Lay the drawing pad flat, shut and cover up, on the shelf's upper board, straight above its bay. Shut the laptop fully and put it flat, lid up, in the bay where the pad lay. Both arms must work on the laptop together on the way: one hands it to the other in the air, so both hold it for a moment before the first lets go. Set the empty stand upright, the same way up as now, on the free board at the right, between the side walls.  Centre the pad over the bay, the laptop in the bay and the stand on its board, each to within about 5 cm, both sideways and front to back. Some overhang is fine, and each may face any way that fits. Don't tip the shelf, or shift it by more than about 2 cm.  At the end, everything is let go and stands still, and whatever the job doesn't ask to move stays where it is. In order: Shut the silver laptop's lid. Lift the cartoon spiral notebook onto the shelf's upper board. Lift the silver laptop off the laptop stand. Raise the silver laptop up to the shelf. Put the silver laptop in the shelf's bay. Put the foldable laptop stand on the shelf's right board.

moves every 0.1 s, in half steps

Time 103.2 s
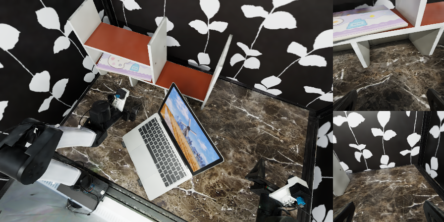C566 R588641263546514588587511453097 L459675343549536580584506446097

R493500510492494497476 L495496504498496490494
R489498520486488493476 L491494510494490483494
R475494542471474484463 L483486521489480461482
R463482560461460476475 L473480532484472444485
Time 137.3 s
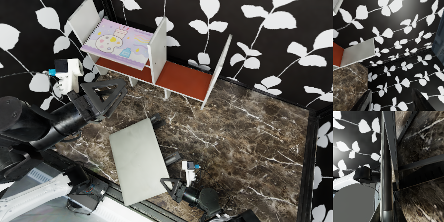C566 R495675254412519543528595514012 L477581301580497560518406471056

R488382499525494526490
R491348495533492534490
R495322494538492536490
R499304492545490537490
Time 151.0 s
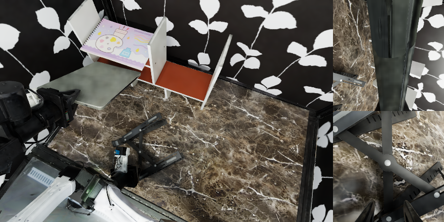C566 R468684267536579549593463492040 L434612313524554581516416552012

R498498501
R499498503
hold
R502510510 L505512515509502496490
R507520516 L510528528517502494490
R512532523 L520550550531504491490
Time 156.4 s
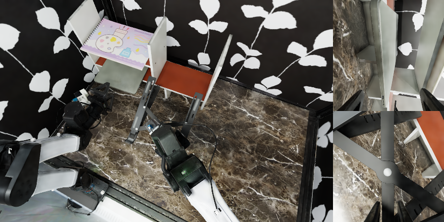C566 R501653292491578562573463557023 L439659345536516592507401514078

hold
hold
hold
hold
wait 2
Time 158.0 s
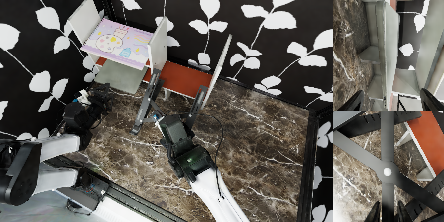C566 R506651301491578562575464556023 L439660345535517592506401516078

R530516596498492501490
R527516591498490501490
R527512589498490501490
R525512585498492501490
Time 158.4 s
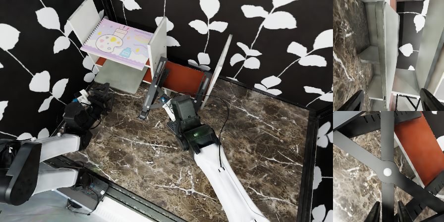C566 R512653316492578563574463556023 L439660345535517592506401515078

R524514583496492502490
R524518579496492502490
R525520576495492502490
R528524573495492502490
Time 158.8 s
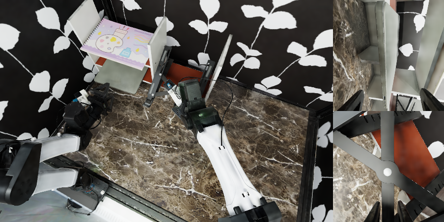C566 R516653330491577563574463556023 L439660345535517592506401515078

R528524573495492502490
R523530557494492501490
R518538545494492501490
R509546520492492501490
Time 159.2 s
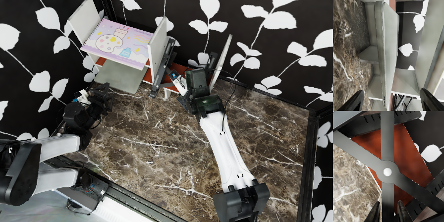C566 R520655340491577563574462556023 L439660345535516592506401515078

R503548512493492503490
R501536506495494502490
R501530506497496503490
R503528507497496503517
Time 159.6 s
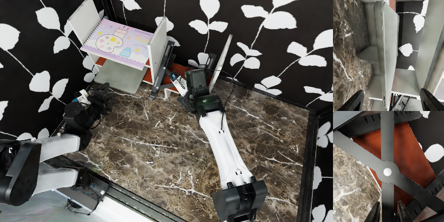C566 R520657340491578562573463557024 L439660345535516592506401515078

R503528507497496503517
R503526507497496503515
R504532500495496502500
R506518484492496501500
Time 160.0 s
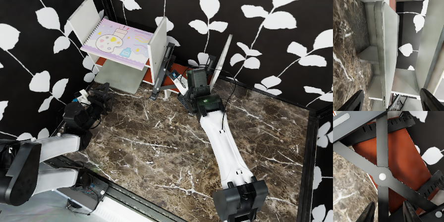C566 R520656341489576564573463557039 L439660345535516592506401515078

R508502468491498500500
R507462447493498499500
R508418429
R509390428
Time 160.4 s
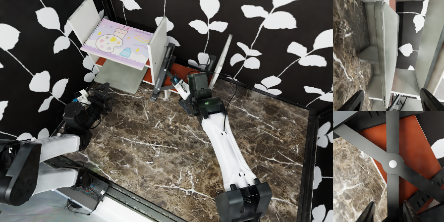C566 R521659337489580559573466559039 L439660345535516592506401515078

R507386433
R503424453
R502470464
R502500475490500498500
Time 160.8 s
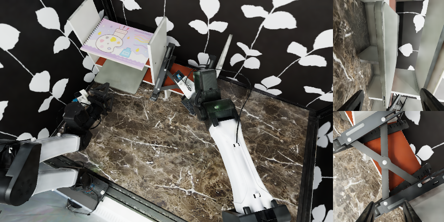C566 R522644331488576564573463557039 L439660345535516592506401515078

R501506478490500498500
R500502480493500499500
R499498483
R501496487
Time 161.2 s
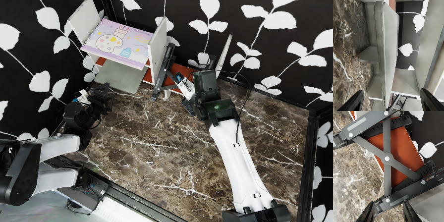C566 R522645330489578561573465559039 L439660345535516592506401515078

R500494491
R501492493
R501490497
R502490499
